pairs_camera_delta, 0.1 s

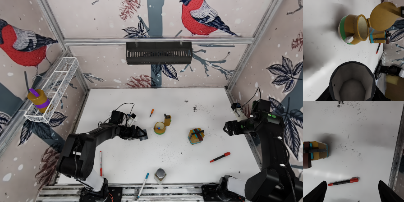R 426 142 780, -8 28 96, 98 -14 12, 80. L -54 200 872, 84 27 48, 55 -36 -76, 49. Camera 883, -1 -64 -77

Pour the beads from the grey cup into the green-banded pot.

R: position x=+0 y=+0 z=+0 grip=+1 | L: position x=-32 y=-4 z=+0 rotation rx=+24.1 ry=+0.8 rz=+5.3 grip=-7
